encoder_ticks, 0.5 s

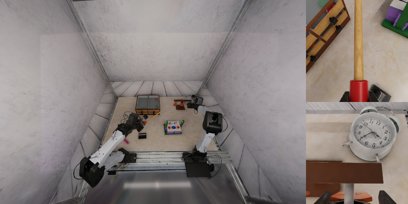R joints -11 114 77 -9 -7 -8, 523 -391 101, 72 -2 -70, -2 -100 0, 59. L joints -28 58 47 -37 11 24, 242 142 183, 49 -47 -73, -79 -59 -15, 20. Camera -117 59 902, 65 -1 -76, -1 -100 0
1922,3341,2928,1951,1964,1960,59,1729,2708,2577,1627,2173,2321,20

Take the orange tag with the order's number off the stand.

1929,3342,2927,1957,1978,1973,33,1729,2708,2577,1627,2173,2321,10
